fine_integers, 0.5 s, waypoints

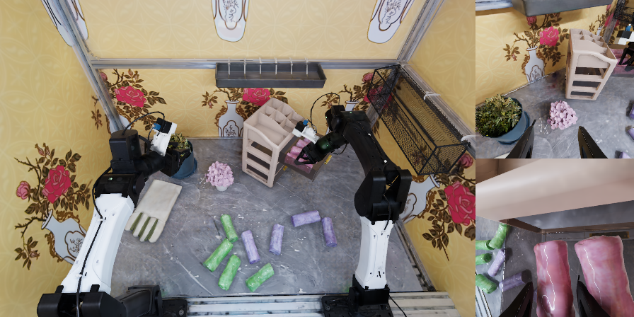R 444 -183 199, 8 62 -78, 74 -56 -37, 43. L 367 216 345, 77 -54 -35, -57 -82 0, 45. Camera -140 63 885, 65 -2 -76, -2 -100 1
44387,-18338,19900,-23218,-9941,-4533,4294,36696,21644,34471,22244,-6990,15392,4461

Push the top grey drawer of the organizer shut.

43203,-23376,28357,-22784,-9993,-7315,6162,36715,21648,34471,22246,-6991,15400,4455
